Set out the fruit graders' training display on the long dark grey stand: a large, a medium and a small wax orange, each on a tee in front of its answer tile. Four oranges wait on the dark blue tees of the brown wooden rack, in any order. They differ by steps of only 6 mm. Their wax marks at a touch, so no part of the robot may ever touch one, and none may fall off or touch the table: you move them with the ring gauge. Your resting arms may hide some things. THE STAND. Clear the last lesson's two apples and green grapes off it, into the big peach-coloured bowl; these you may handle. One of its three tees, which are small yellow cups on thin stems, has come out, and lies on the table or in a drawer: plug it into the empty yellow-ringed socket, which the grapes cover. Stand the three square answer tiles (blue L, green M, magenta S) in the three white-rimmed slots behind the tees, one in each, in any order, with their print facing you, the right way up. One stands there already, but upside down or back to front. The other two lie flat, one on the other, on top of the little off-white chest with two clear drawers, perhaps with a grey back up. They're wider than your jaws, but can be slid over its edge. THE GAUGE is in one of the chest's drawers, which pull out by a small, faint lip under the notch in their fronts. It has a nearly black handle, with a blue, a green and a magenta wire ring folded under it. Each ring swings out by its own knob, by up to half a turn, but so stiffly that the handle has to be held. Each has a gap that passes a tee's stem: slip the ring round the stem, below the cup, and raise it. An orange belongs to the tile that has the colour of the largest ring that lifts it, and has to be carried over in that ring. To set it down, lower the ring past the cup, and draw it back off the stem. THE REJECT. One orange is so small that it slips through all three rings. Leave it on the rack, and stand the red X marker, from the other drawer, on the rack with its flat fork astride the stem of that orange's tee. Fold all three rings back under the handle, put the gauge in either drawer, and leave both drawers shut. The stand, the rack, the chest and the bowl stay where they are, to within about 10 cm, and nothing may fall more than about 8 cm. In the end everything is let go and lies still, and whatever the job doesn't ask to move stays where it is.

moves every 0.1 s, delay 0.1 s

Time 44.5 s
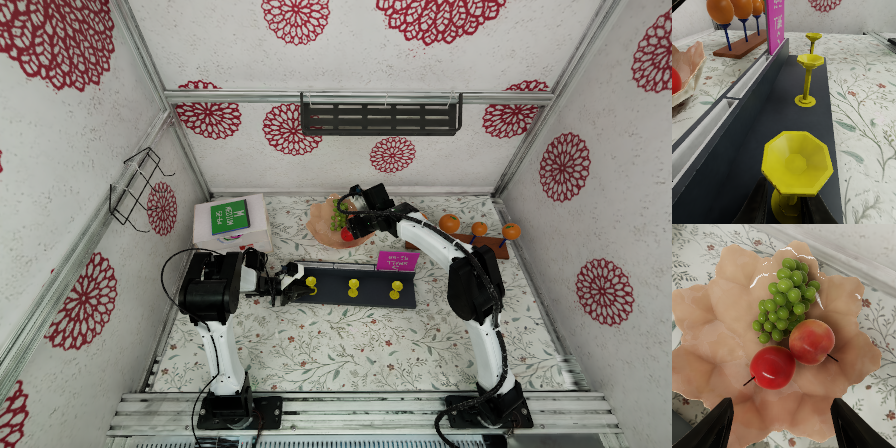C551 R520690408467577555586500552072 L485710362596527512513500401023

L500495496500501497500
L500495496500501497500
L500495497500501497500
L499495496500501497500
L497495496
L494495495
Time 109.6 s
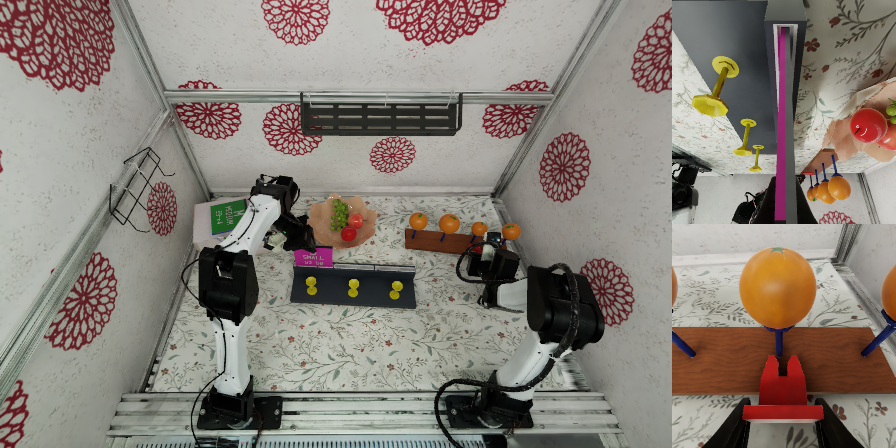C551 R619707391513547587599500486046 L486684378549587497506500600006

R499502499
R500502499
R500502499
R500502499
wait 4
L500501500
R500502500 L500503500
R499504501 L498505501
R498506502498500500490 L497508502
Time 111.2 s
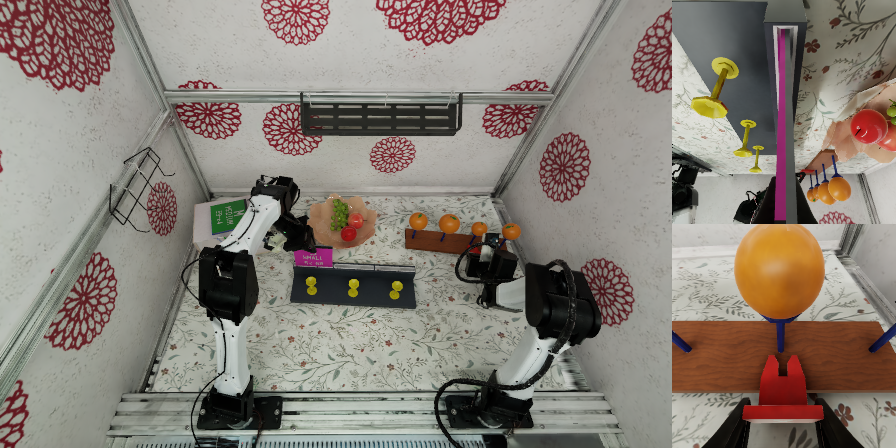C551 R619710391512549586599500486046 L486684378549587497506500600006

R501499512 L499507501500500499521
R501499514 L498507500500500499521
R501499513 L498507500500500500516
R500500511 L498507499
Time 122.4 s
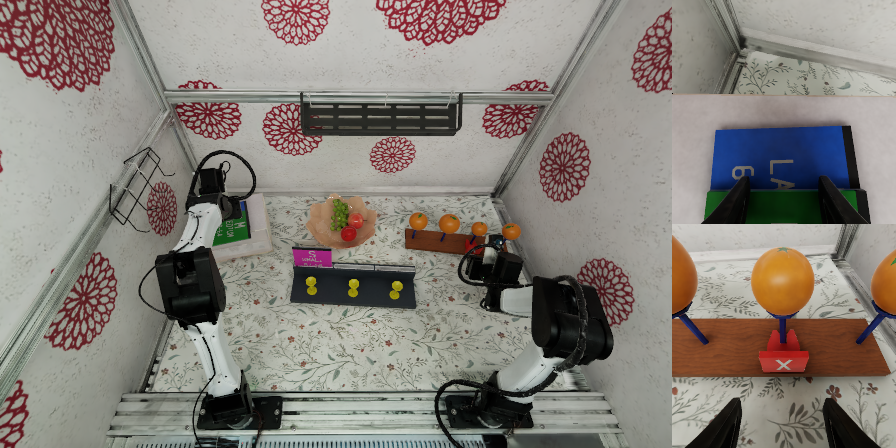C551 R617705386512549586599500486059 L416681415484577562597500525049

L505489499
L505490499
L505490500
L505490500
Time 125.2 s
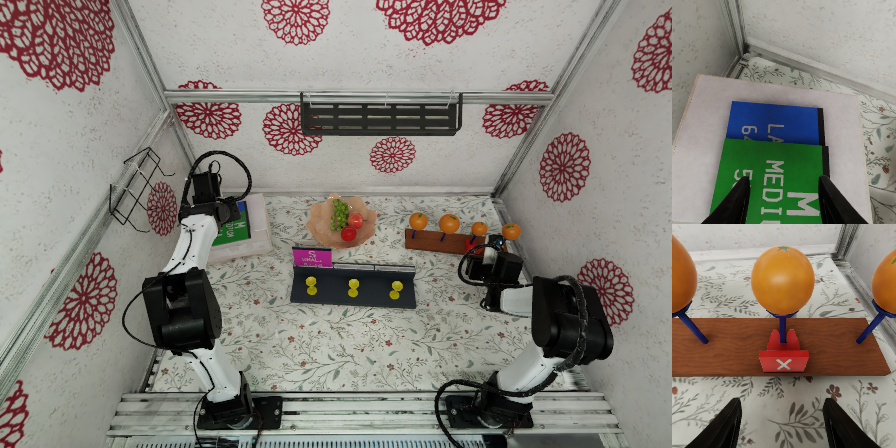C551 R617705385512549586599500486059 L420669404487569572593484533049

L501462469541473465500
L499469472542473464500
L498479478544473463500
L497483481545473463500
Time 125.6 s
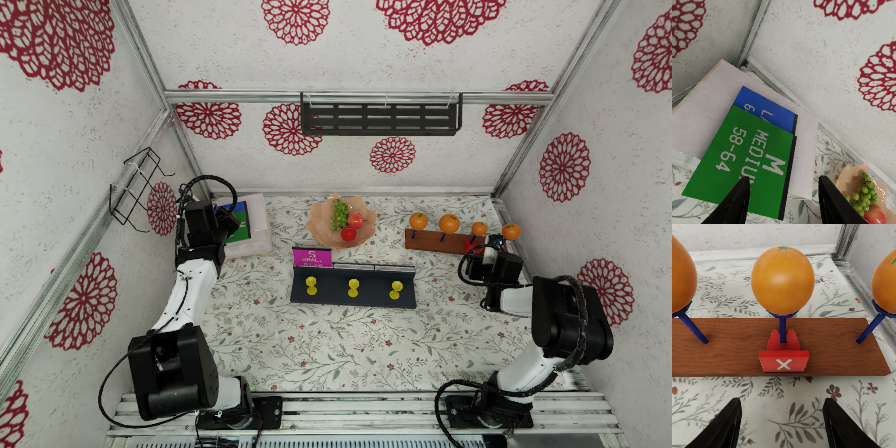C551 R617705385512549586599500486059 L422661389485545588572444541049

L498490484545474464500
L498494485545474465500
L496499487543475467494
L494503489542476468494
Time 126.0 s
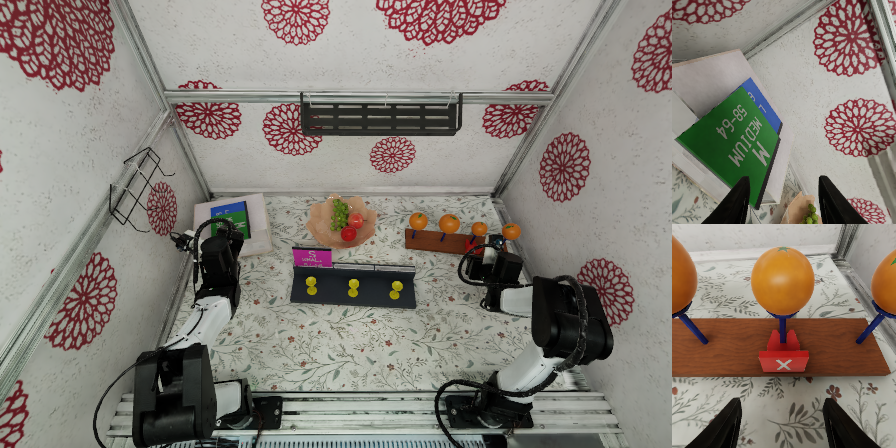C551 R617705386512549586599500486059 L426666382474520595539413529048

L493515492535478471493
L495524492530481474500
L496524493523484479500
L496523494518487483500
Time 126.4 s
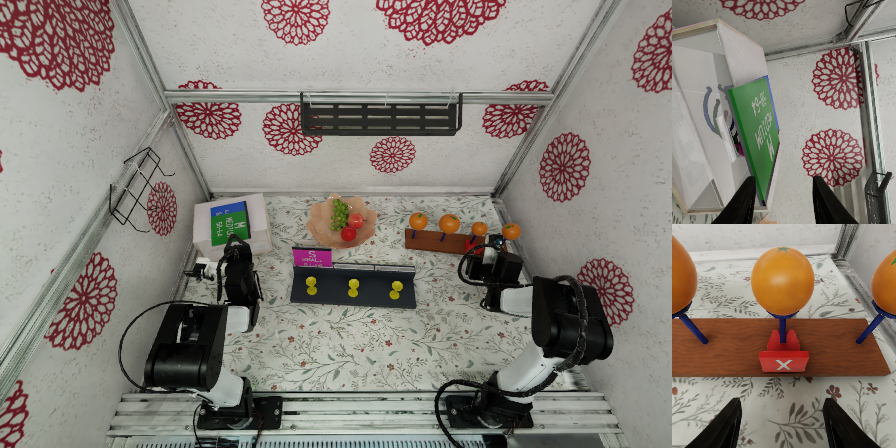C551 R617705386512549586599500486059 L428677381461505592512401511040

L495514496513491489500
L495511499508494493500
L492506501504495496500
L491505503502496497500
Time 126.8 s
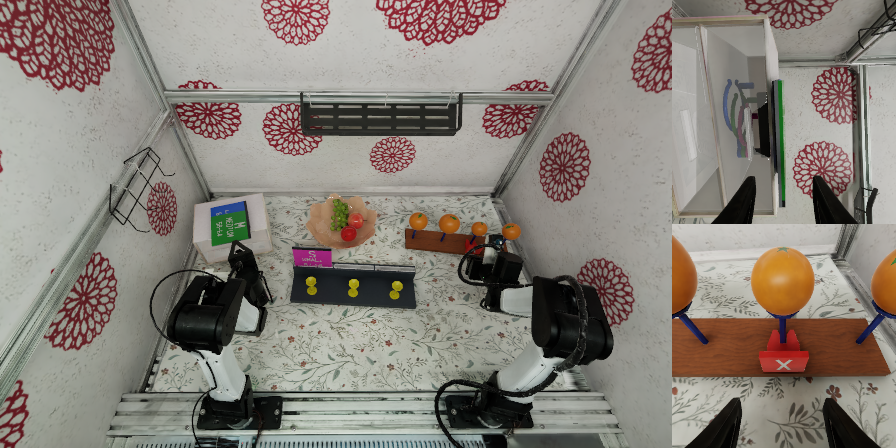C551 R617705386512549586599500486060 L428682381455500589502400501040

L490504506501497498500
L491505507500497499500
L491508505499497499500
L492509503498497499500
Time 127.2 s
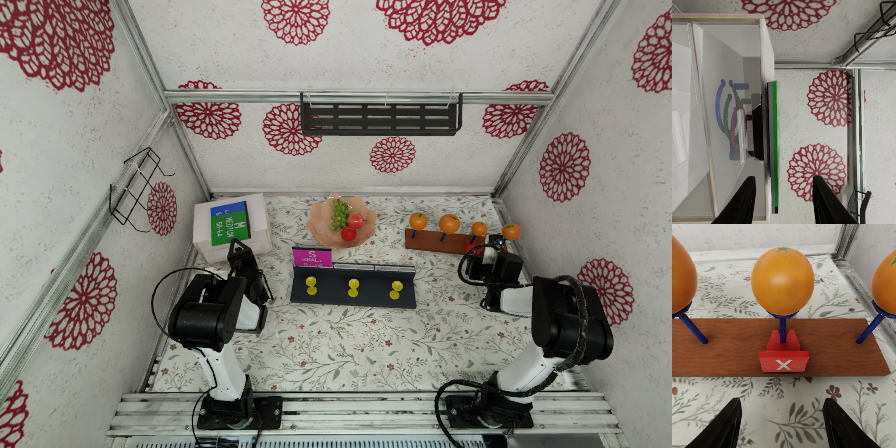C551 R617705386512549586599500486060 L428681382454498589501400499040

L493510502498498499500
L493509502498498499500
L493510502498498499500
L493510502498498499500
L495509501
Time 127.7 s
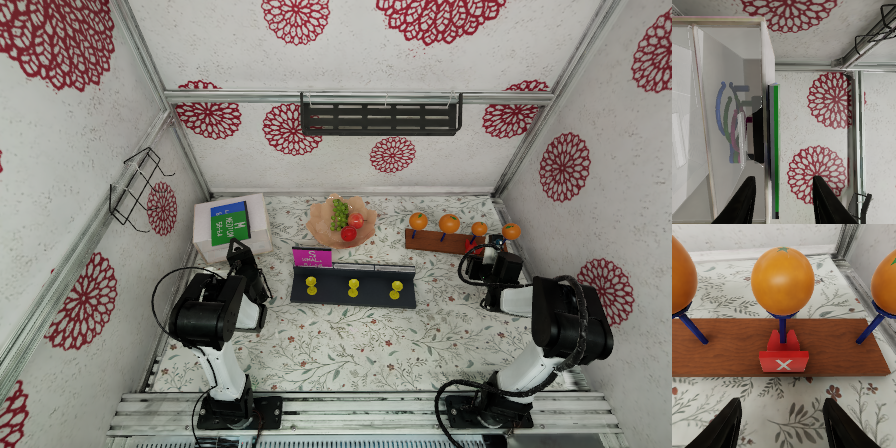C551 R617705386512549586599500486060 L427681382453498588500400498040

L497505500
hold
hold
hold
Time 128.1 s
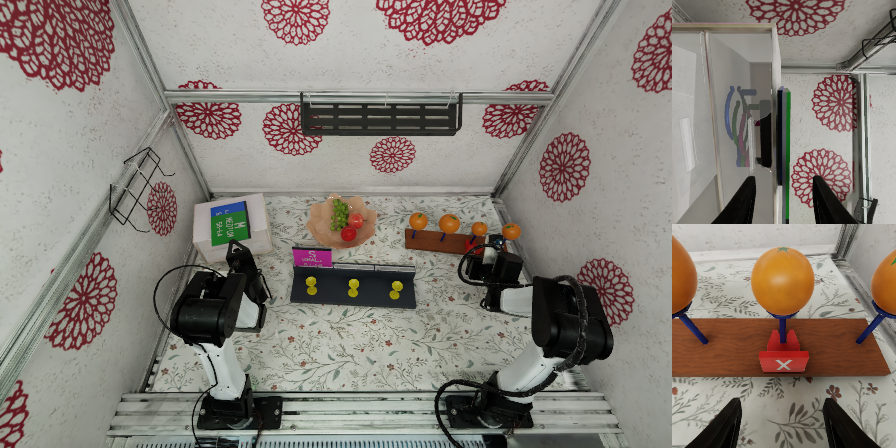C551 R617705386512549586599500486060 L426683383452500588500400500040

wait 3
L499499502
L499499503500499500500
L497499506
L496501509
L495503511
L495505511
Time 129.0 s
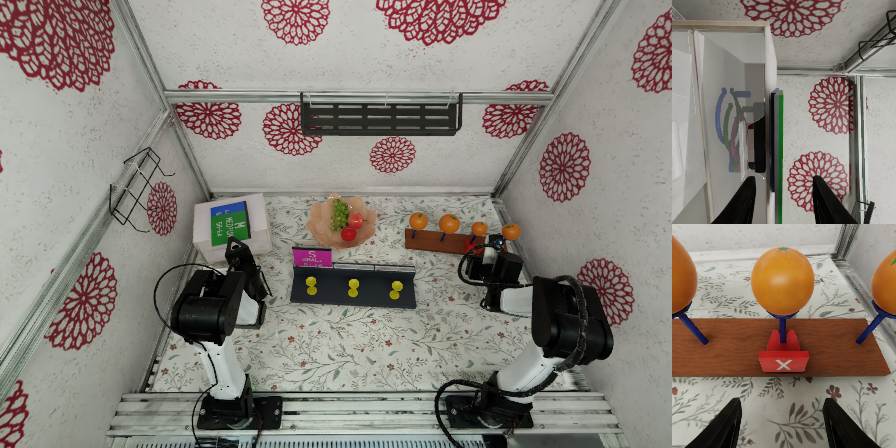C551 R617705386512549586599500486060 L425682384451499587499400498040

L496505510497500501500
L499506508497501501500
L500507507497501501500
L499507507496501501500
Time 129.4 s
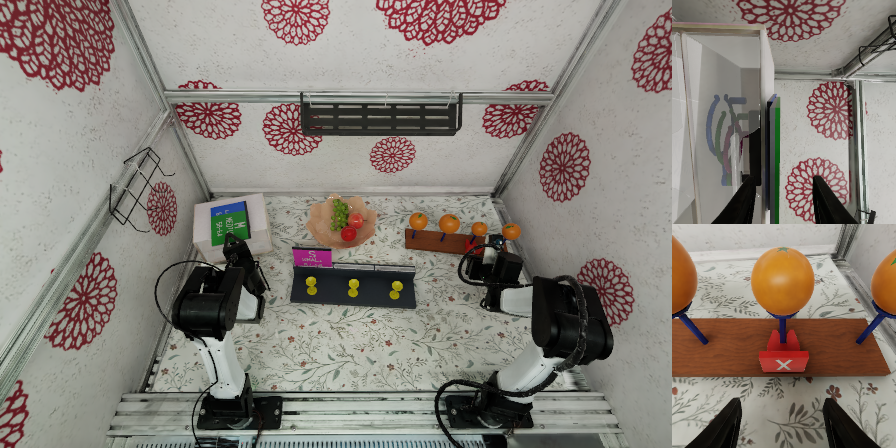C551 R617705386512549586599500486060 L422682388449498586499400497040

L499505508497501501500
L499504507497502501486
L500506506496502501486
L501507504496502501492
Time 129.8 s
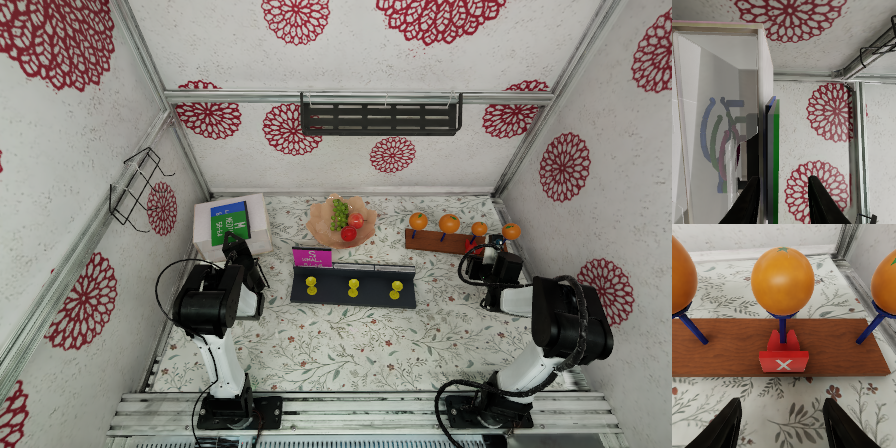C551 R617705386512549586599500486060 L421681389448497586499400496031

L502507503496502501500
L503507503496502501500
L503507502496502501500
L503506502496502501500
L503506502496502501500
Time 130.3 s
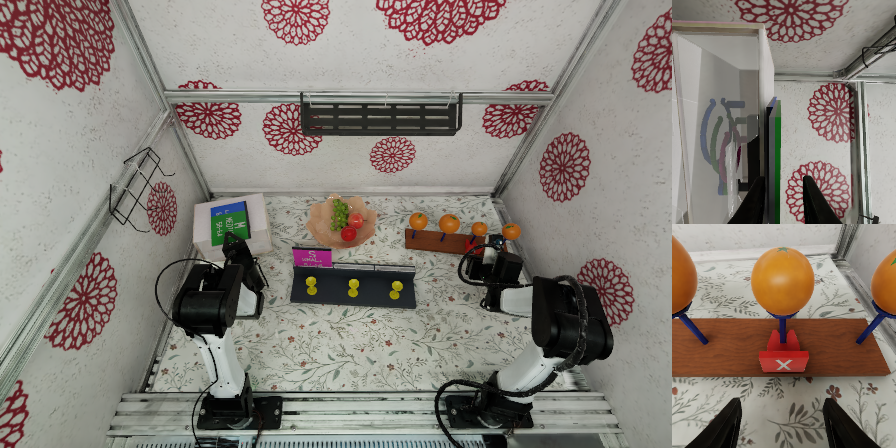C551 R617705386512549586599500486060 L421682390449498586499400497027

L502505502497502500473
L502503501498501500473
L501501501499501500490
L501500500500500500495
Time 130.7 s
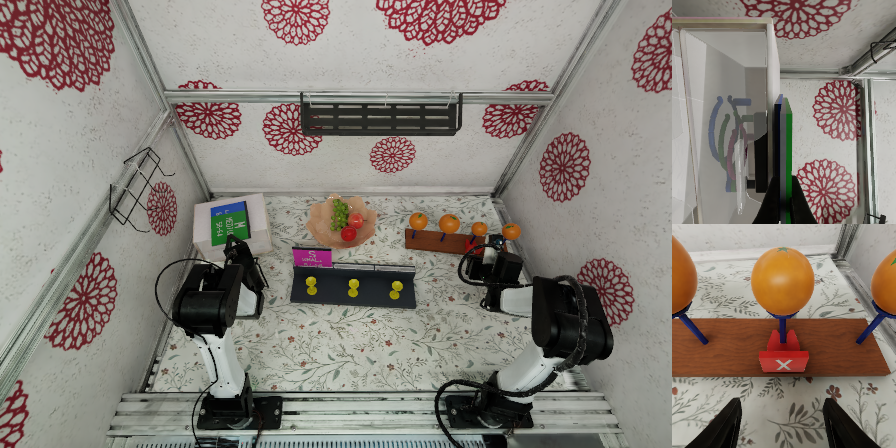C551 R617705386512549586599500486060 L421683390450500587500400500006

L500500500500500500495
L500500500500500500495
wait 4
L501498500
L501496500
R499499497 L500491500
R497498495501501501500 L500485500499500500495
R488492490503502504500 L500477498
R479489485504504507500 L500470496
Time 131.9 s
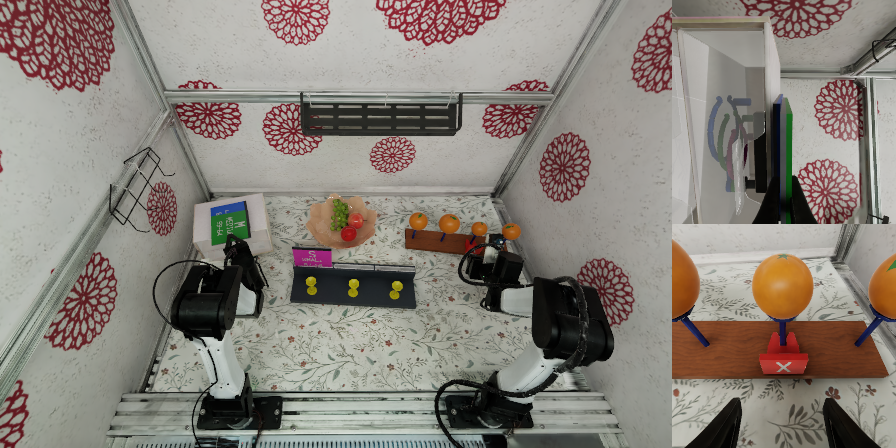C551 R617703385512548587599500486060 L421683390450502587500400502006

R461481482506503511500 L505465495504501500495
R450474483508503514500 L510462495507503499495
R442469483510503517500 L522463494508506498495
R440469482509504519500 L531464493509508496495
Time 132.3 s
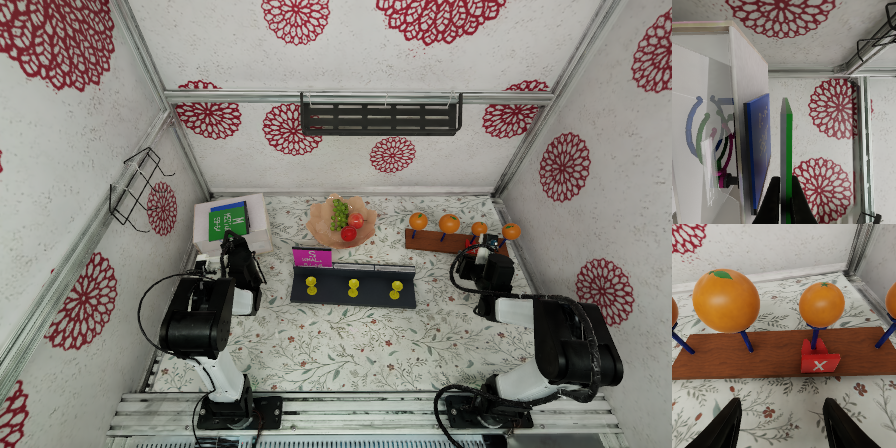C551 R606696382508542590599508487060 L422676389451503587500400503006

R440472482508503522500 L547463491511512495495
R442473482507503523500 L554464488512515493495
R444474483507503525500 L558467486512516492495
R443473485506502526500 L558468486512516492495
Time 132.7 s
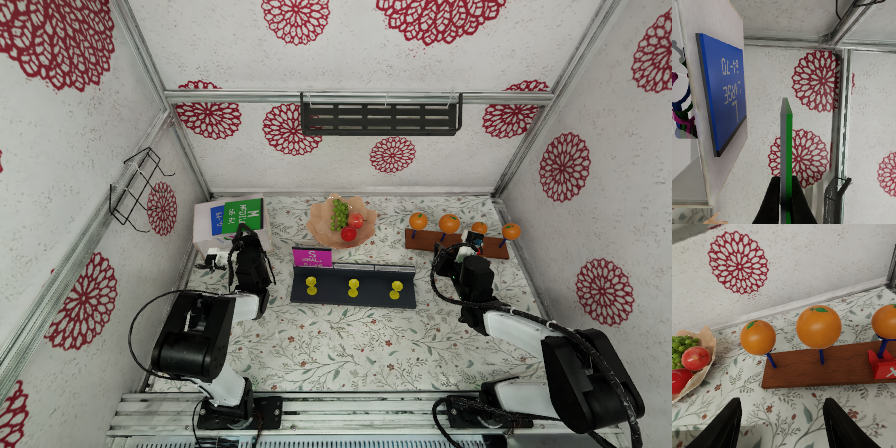C551 R580680378496528596595530496060 L437666388463497593497400496006

R443468488506501527500 L559469487512517491495
R442461491507501529500 L558470487512517490495
R440456492507500531493 L558471488512517489495
R440456492506498532493 L558469488512517488495
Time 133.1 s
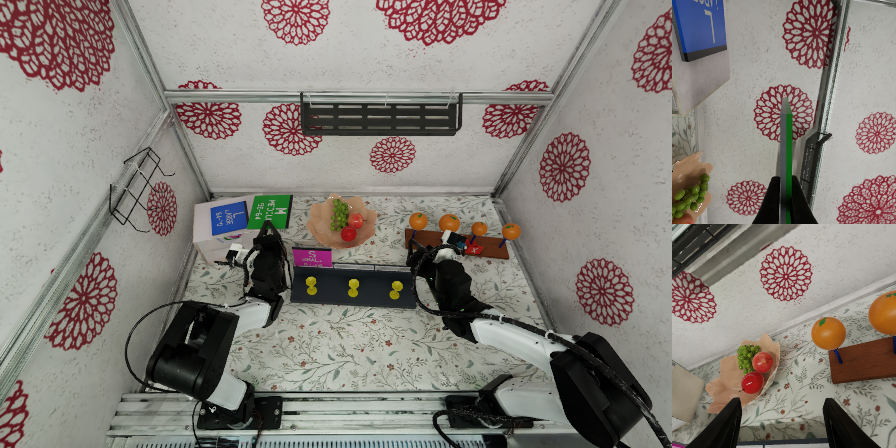C551 R557669374484518597585553504059 L457660385481493598489401491006

R439459492503497533493 L559466489513517487495
R438462493502496533500 L559462491515518486495
R438464491500494532494 L559462493515518485495
R440466490500494530500 L559466493514518485495
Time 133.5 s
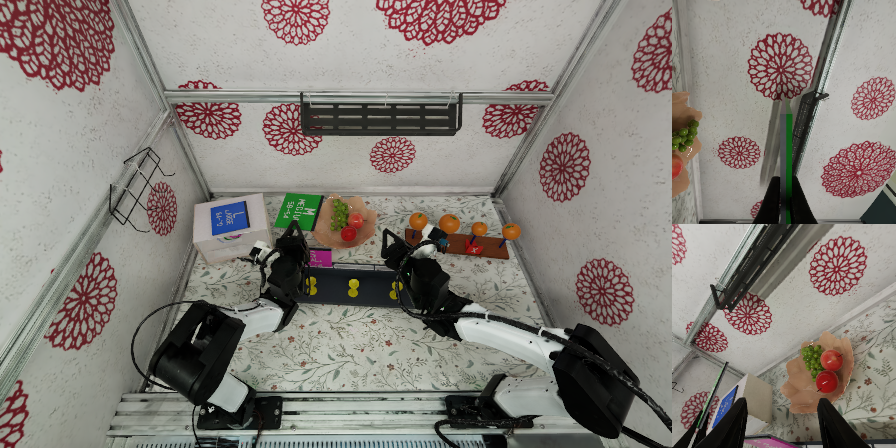C551 R535654370472505596563576514050 L476656383499488599480403489006

R451473491499494525500 L553470493512516486495
R460480493499495520500 L546471493512514487495
R474491500498497513500 L531474494511510488495
R482497506498499507500 L521477495510507489495
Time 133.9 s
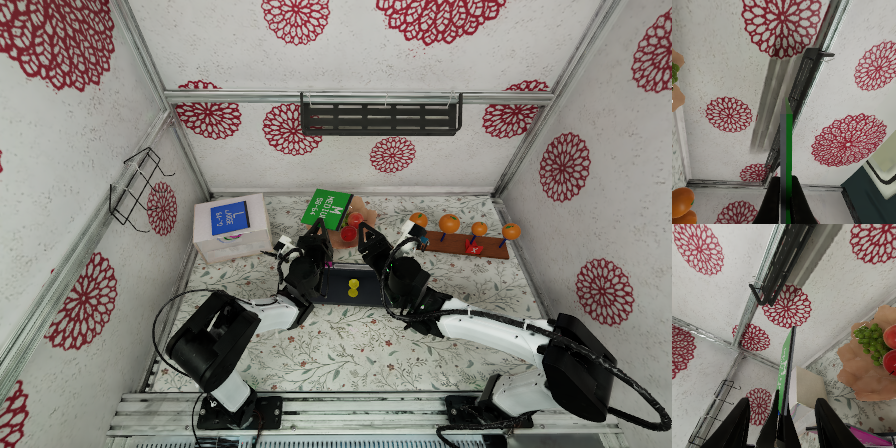C551 R519643367464497593542589519047 L493654382514483598471405488006

R488502512499500504500 L511479495508505491495
R490504515 L506478495508503491495
R491506515 L504478495508502492495
R493505515 L503478495507502492495
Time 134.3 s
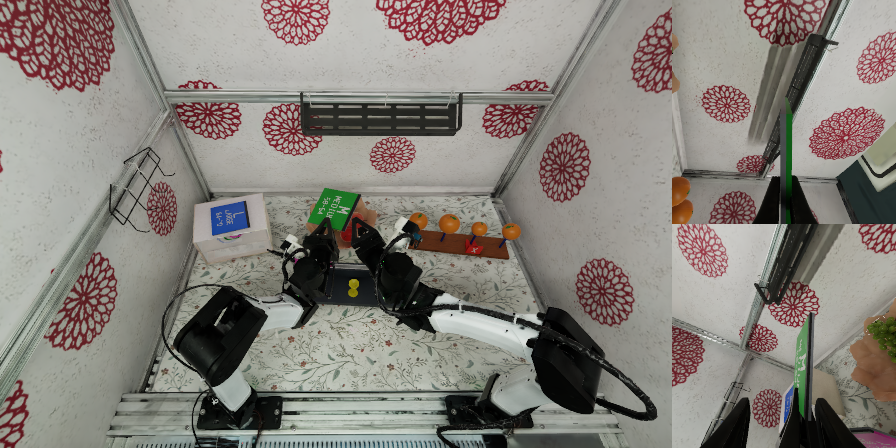C551 R515642369464496593538591519047 L496654382517481597468406487006

R496504512 L503480495507502493495
R496504508 L503480495507502493495
R496506505 L502482495506502494495
R495506504 L501486497505501495495
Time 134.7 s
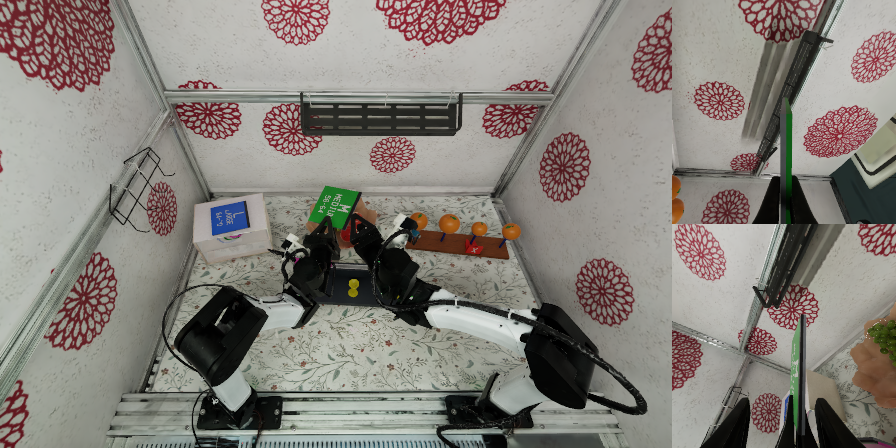C551 R515642372465496594538591518047 L497651382517478596465407485006

R495506504 L500492498503500497495
R495506504 L500496499
R496505503
R498502502 L499502501
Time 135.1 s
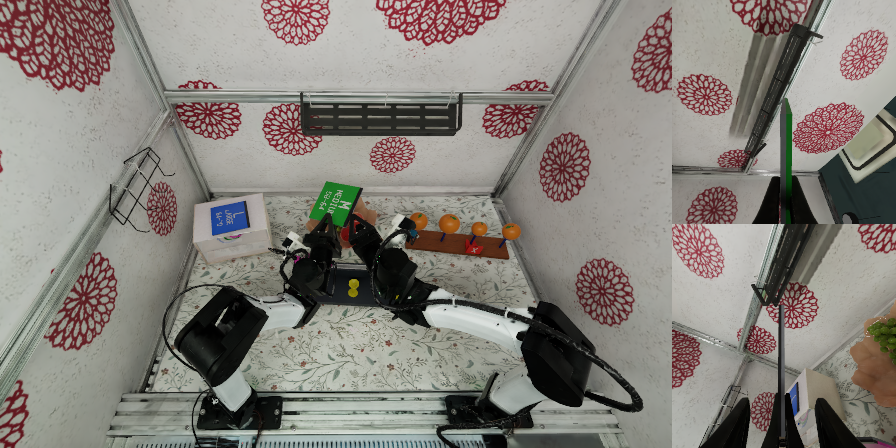C551 R514643372464496593538591518047 L497648381517473595461410481006

L499503501
L499503501
L499503501
L499503501
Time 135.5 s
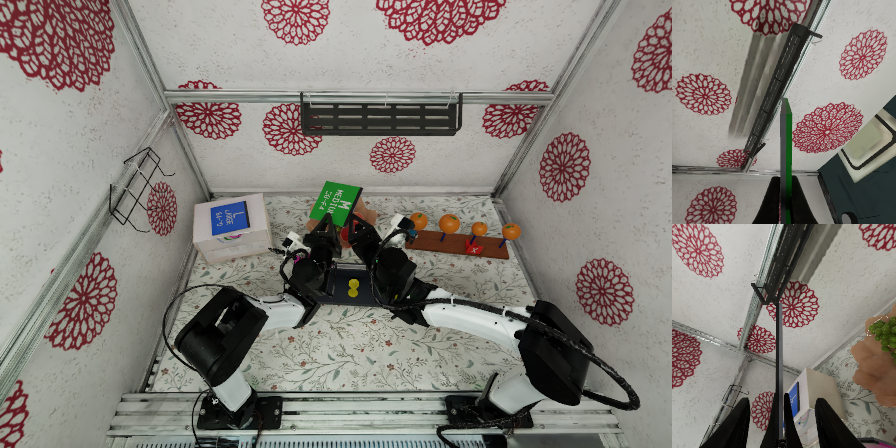C551 R514643372464496593537591518047 L497647381517473595461410481006

L499503501
L499503501
L499503501
L499502501
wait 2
R500500502
R499500504
R497500509
R494499512
R493499515
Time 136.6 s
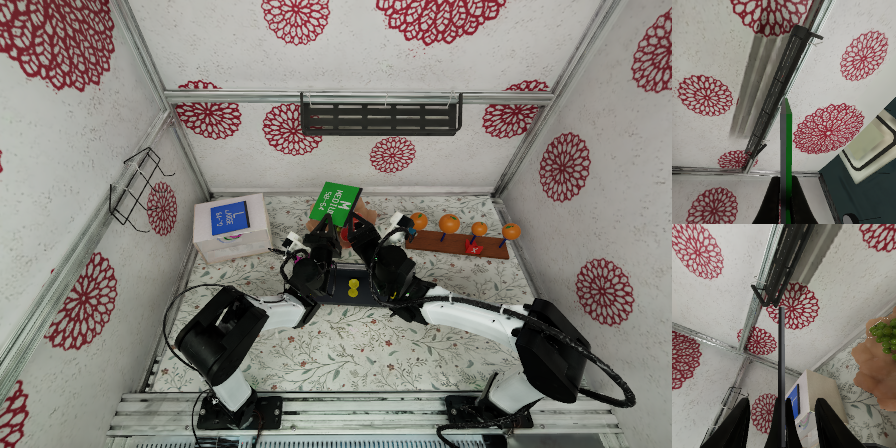C551 R513643374465496593537591518047 L497648381517474595462410482006

R493499515500499498500
R493500514
R495502509
R495504507499499497500
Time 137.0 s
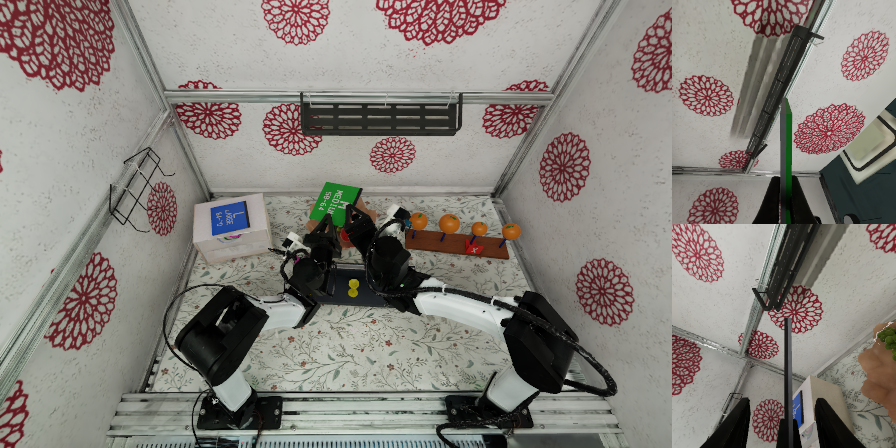C551 R512641380465494593536591519047 L497648381517474595462409482006

R495505506499499497500
R495505508499500497500
R496505508499500497500
R497504507499500497500
